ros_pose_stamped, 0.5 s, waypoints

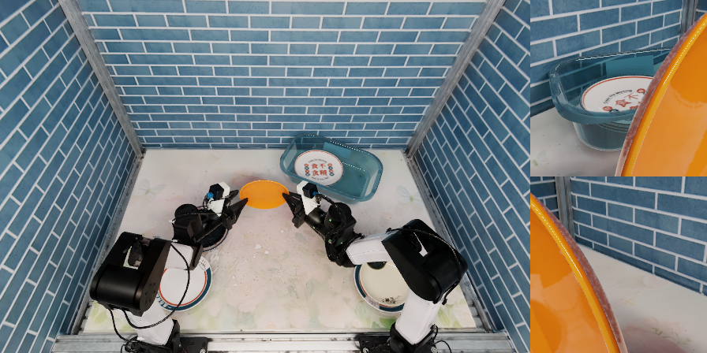R 388 -19 178, 71 71 1, 71 -71 2, 4. L 382 127 176, 70 -72 0, -72 -70 1, 39. Camera -121 60 890, 63 -1 -77, -1 -100 1
right_pose: {position: {x: 0.3880, y: -0.0186, z: 0.1781}, orientation: {x: -0.648, y: -0.275, z: -0.659, w: 0.266}}
right_gripper: {position: 0.0044}
left_pose: {position: {x: 0.3821, y: 0.1270, z: 0.1758}, orientation: {x: 0.653, y: -0.274, z: 0.649, w: 0.278}}
left_gripper: {position: 0.0392}

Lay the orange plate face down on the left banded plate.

right_pose: {position: {x: 0.3859, y: -0.0160, z: 0.1759}, orientation: {x: -0.649, y: -0.280, z: -0.653, w: 0.273}}
right_gripper: {position: 0.0000}
left_pose: {position: {x: 0.3443, y: 0.1701, z: 0.1757}, orientation: {x: 0.656, y: -0.271, z: 0.650, w: 0.272}}
left_gripper: {position: 0.0661}
